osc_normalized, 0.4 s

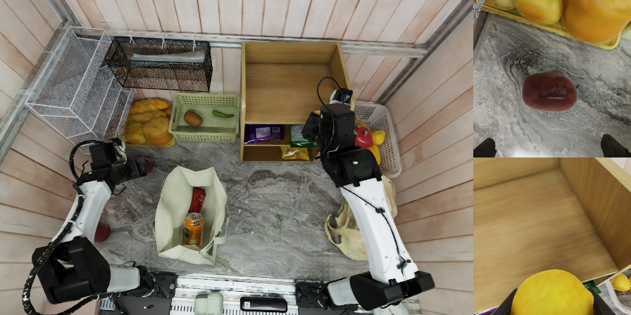R 472 -222 362, 84 -10 -54, -20 -97 -13, 57. L 382 406 123, 49 7 -87, 29 -95 8, 92. Camera 73 -2 930, 42 3 -91, 6 -100 0

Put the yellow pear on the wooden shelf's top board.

[0.237, 0.247, 0.009, -0.074, -0.079, 0.268, -0.12, 0.000, 0.000, 0.000, 0.000, 0.000, 0.000, -0.99]
